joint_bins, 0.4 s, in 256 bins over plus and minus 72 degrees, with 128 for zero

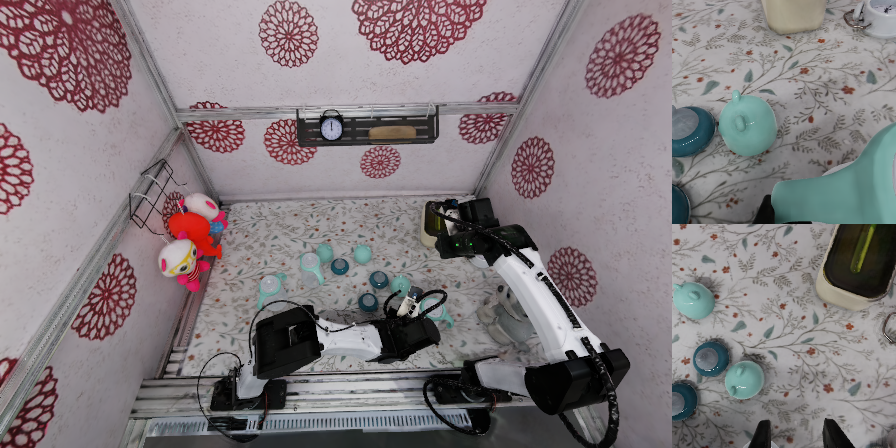R joints 9 74 78 -60 -1 3, 313 -249 252, 55 9 -83, 13 -99 -2, 30. L joints -79 115 72 -2 -44 -35, 200 -157 99, 77 -39 -50, -44 -90 0, 10. Camera -138 54 895, 64 0 -76, -3 -100 -2

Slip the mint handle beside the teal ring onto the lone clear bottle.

128 128 128 128 128 128 81 128 128 128 128 128 128 0
